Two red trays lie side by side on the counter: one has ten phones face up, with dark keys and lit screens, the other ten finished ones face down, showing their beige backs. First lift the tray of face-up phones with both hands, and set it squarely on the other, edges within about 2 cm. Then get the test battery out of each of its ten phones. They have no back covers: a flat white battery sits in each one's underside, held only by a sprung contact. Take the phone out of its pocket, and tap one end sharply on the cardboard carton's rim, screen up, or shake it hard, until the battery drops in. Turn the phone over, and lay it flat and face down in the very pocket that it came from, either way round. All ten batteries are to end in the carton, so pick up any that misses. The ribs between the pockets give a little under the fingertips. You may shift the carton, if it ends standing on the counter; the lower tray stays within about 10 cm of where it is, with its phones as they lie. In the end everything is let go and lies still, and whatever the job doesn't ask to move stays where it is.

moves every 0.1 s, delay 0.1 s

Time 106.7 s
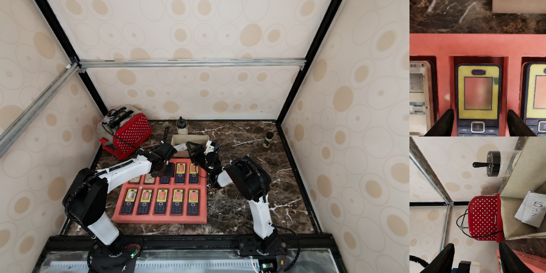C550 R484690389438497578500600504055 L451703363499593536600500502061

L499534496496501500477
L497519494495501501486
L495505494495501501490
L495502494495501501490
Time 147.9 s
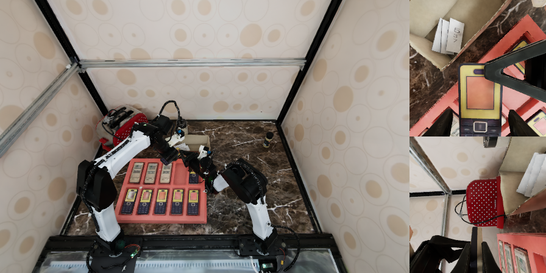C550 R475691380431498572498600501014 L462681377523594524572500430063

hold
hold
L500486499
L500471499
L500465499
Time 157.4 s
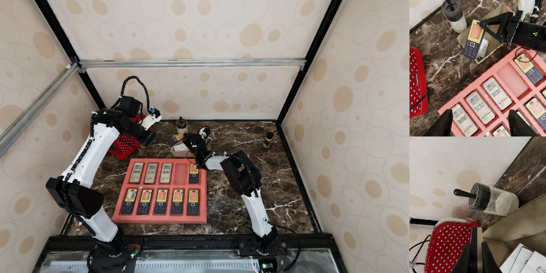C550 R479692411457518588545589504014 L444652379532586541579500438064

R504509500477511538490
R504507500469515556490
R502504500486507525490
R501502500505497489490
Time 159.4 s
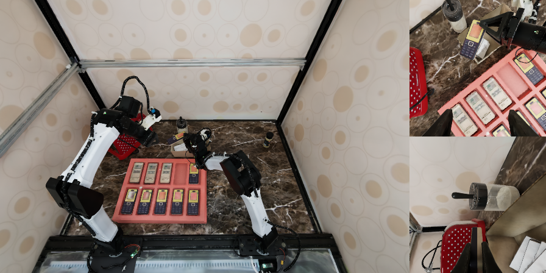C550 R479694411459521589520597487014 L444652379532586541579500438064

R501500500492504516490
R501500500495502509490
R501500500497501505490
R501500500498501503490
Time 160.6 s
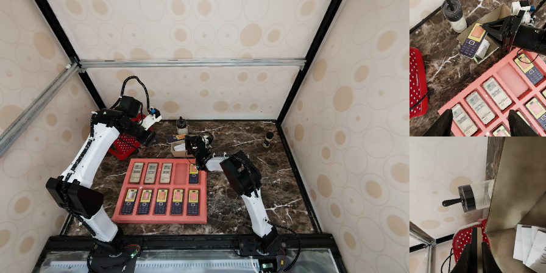C550 R479698407460525588504597474014 L444652379532586541579500438064

R484447477513495496490
R486446475514495496490
R487448470514495494490
R489456476512496495490
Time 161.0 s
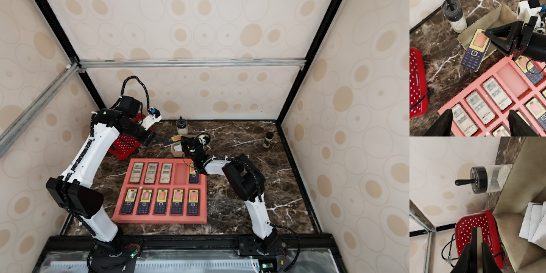C550 R475689400456521587510598482014 L444652379532586541579500438064

R487457474513495495490
R487460471513495494490
R486464467517493491490
R484462466521490489490
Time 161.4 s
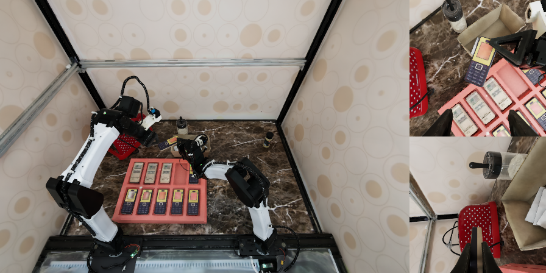C550 R471683392452517586518598490014 L444652379532586541579500438064

R484463468524489488490
R486463469526488488490
R483463466527487488490
R480462462527486488490
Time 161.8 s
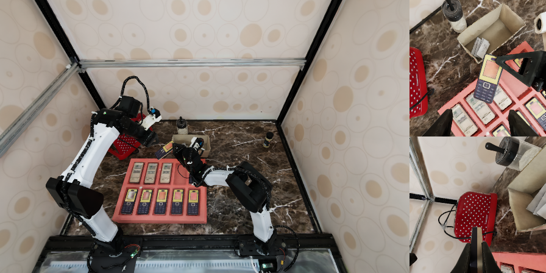C550 R468681383445512583533594508014 L444652379532586541579500438064

R478460460528485489490
R478460458528485489490
R480461458528485489490
R480463458527485489490
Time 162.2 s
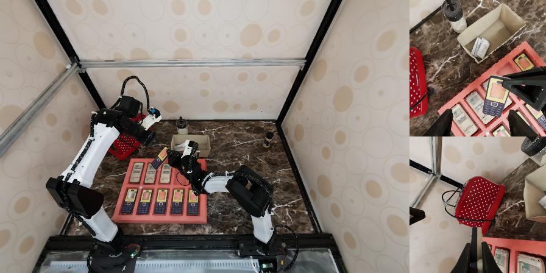C550 R463678373435506576544584531014 L444652379532586541579500438064

R480464458527485489490
R480465458527485489490
R486468469539488477490
R492471481551492466490
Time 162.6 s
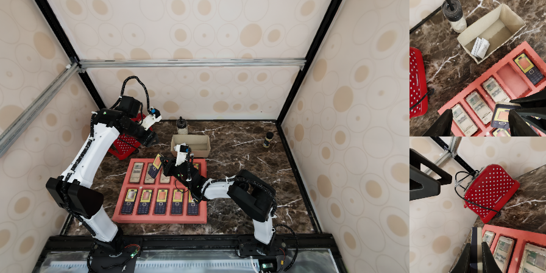C550 R458675363426502567550568554014 L444652379532586541579500438064

R497473490561495458490
R499475493566496454490
R499475494569496452490
R499475494570496451490
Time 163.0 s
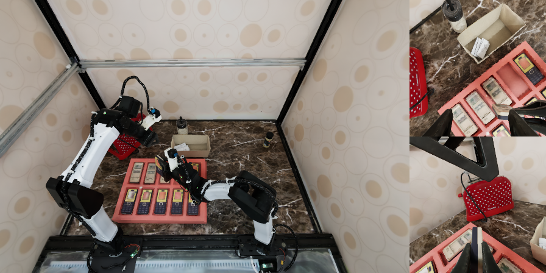C550 R457671361422503563562508578014 L444652379532586541579500438064

R499475494571496450490 L508501494
R499475494571496450490 L516502488
R499475494568496453490 L522502483
R499475494561497458490 L520497483
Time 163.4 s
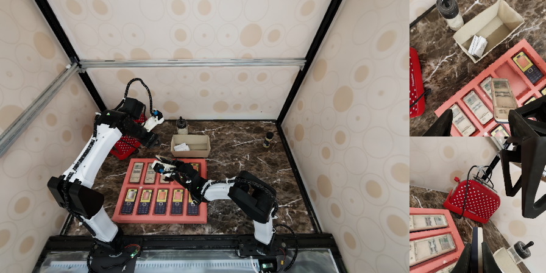C550 R455669360421506560542433561014 L447655377531587538578499437064

R499475494553497465490 L514490486503497498500
R499475494538497478490 L507488492504496498500
R499475495532497483490 L506489494504496498500
R499475495528497486490 L506492494503497499500
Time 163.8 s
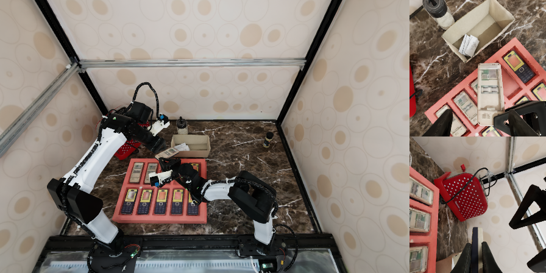C550 R453668358421508560509404525014 L452655374532587538578499437064

R499475494527497487490 L507493492503498499500
R499475494526497488490 L507492492503498498500
R499475494526497488490 L506492492503498498500
R499475495525498488490 L506490493503498498500
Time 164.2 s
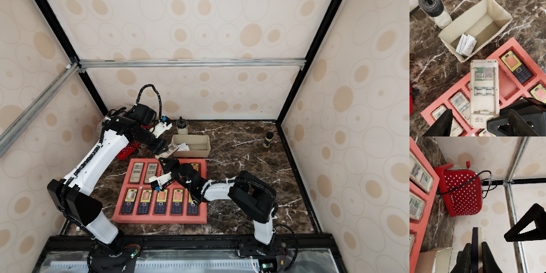C550 R453668357421509561491400504014 L455656372531587538578500437064

R499475494521498492490 L505490494503498498500
R500475495516498496490 L502491496503498498500
R500475495511498500490 L500491497503498499500
R499475495508498503490 L499491497503498499500
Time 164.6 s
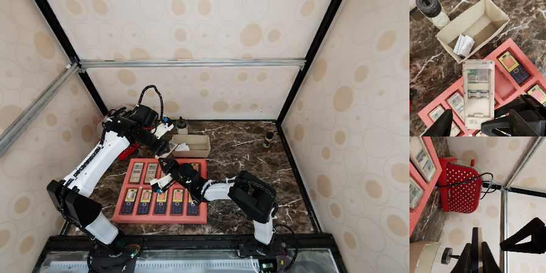C550 R452669356422510561479403490014 L456656371531587538578499437064

R499475495506498504490 L499490497503498499500
R500475495505498505490 L500490497503499498500
R499477495505498505490 L500491498
R499483496503498504490 L500495499
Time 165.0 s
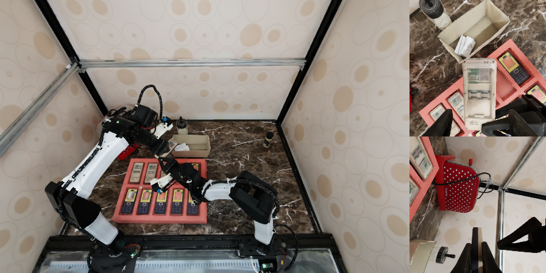C550 R453666356421507561480403486014 L456654370531586540579500438064

R498493497
R498500498 L501502500
R498502498
R499502499
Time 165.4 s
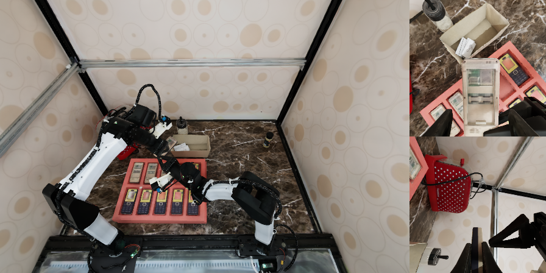C550 R453662355420503560483403483014 L456653370532585541579500439064

R499502500
R500502501
R500502501
R500502501
hold
R500502501
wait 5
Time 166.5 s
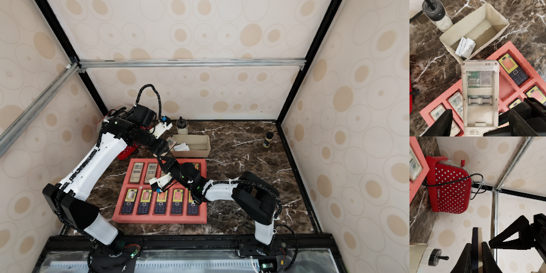C550 R452662355420504560482403483014 L456653370532585541579500439064

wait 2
L502512502498499502500
L504523504497498503500
L503522504497498503500
L500515505498498502500
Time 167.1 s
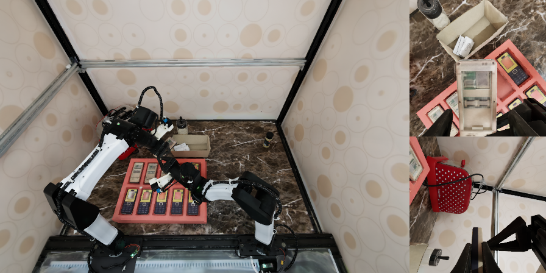C550 R452663355420504560482403483014 L457657369532586539578499438064

L499506506
L498503505
L497503505
L497503504
